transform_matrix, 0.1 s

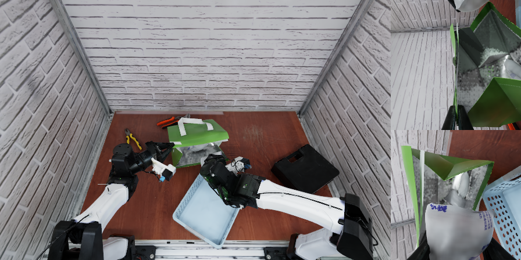R 282 -8 211, 82 18 -54, -49 -25 -83, 50. L 336 153 244, 59 -80 -6, -1 7 -100, 2. Camera -103 59 886, 63 0 -78, 1 -100 1
right matrix: 0.284 -0.491 0.824 0.282 -0.952 -0.250 0.178 -0.008 0.119 -0.834 -0.538 0.211; gripper: 0.050
left matrix: -0.805 -0.010 0.593 0.336 -0.593 0.066 -0.803 0.153 -0.031 -0.998 -0.059 0.244; gripper: 0.002

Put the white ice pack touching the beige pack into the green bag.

right matrix: 0.249 -0.455 0.855 0.288 -0.966 -0.175 0.188 -0.007 0.064 -0.873 -0.483 0.236; gripper: 0.022
left gripper: 0.000
